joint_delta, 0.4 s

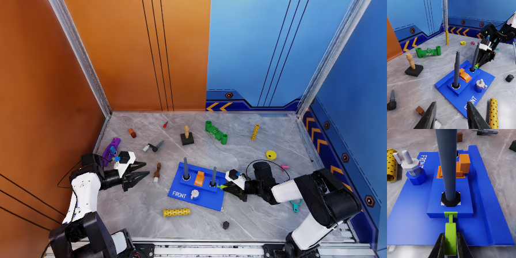R joints 20 97 24 28 -46 -34, 254 -87 28, 22 84 -50, 96 -27 -2, 13. L joints 26 71 46 -57 75 80, 246 243 205, 45 -86 -25, -88 -47 0, 40. Camera -135 49 872, 66 1 -75, 1 -100 -1

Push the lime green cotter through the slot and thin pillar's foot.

R526512511528516529487 L500500500500500500501
